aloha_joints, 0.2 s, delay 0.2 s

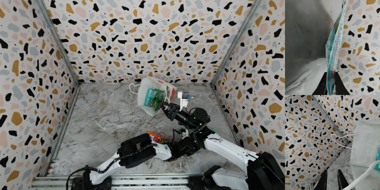R joints 28 70 34 43 -26 43, 304 -54 312, 58 81 11, 66 -39 -64, 19. L joints -73 139 85 34 -3 -92, 197 -302 57, 33 -88 -35, 13 -32 94, 12. Camera -126 62 895, 64 -2 -76, -1 -100 2
[-1.274, 2.434, 1.480, 0.593, -0.061, -1.598, 0.13, 0.495, 1.217, 0.593, 0.745, -0.448, 0.753, 0.20]

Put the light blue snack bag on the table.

[-1.270, 2.441, 1.484, 0.602, -0.069, -1.597, 0.11, 0.494, 1.225, 0.593, 0.741, -0.445, 0.793, 0.18]
